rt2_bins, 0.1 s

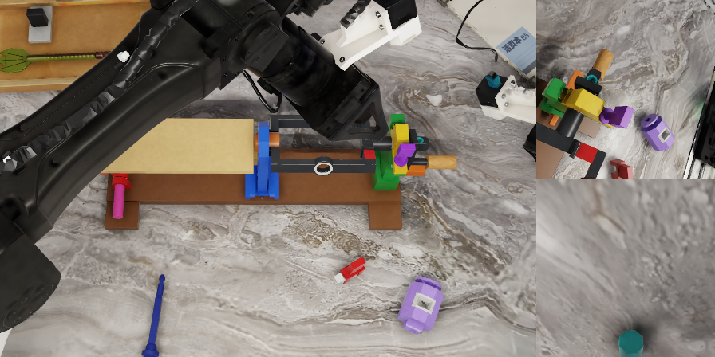R 347 -389 30, -10 -17 -98, 82 -58 2, 35. L 307 -122 204, -12 -69 -72, -78 -38 50, 27. Camera -4 -6 834, 36 -2 -93, 1 -100 3

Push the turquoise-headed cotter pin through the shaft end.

0 128 128 127 128 128 128 162 128 128 128 128 128 128 179
